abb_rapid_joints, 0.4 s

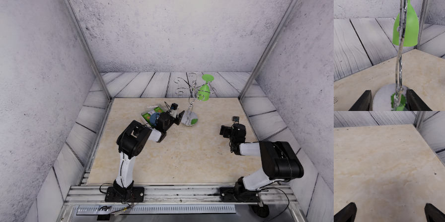R joints -1 90 25 35 11 3, 385 -344 87, 85 -21 -48, -21 -98 6, 86. L joints -32 118 58 58 6 -2, 463 -6 175, 78 -62 -3, -62 -78 2, 42. Camera -145 83 882, 65 0 -76, 0 -100 0
T_ROB_R: MoveAbsJ [-0.9,89.7,25.3,35.1,10.7,2.9], vmax, fine, tool0;
T_ROB_R: g_MoveTo 86.2;
T_ROB_L: MoveAbsJ [-31.7,118.2,57.8,58.0,6.3,-2.0], vmax, fine, tool0;
T_ROB_L: g_MoveTo 42.0;

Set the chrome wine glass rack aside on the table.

T_ROB_L: MoveAbsJ [-32.4,120.6,61.0,59.9,8.5,-1.3], vmax, fine, tool0;
